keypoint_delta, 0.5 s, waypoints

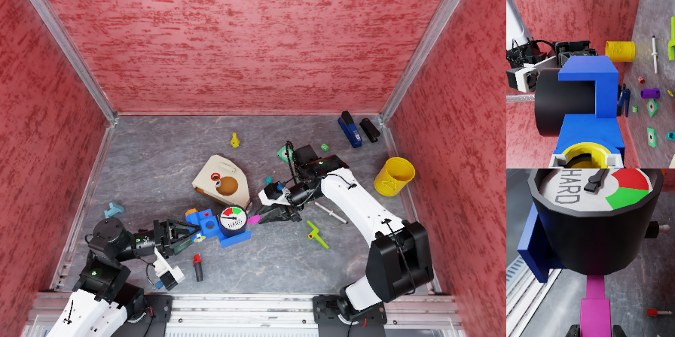R 17 700 281, -85 40 -34, -36 2 93, 17. L -144 676 231, 96 8 25, -8 100 -3, 36. Camera 924, -1 85 52, 100 1 0

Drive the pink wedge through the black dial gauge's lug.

R488497496495501516507499484 L500500500503464500497536498
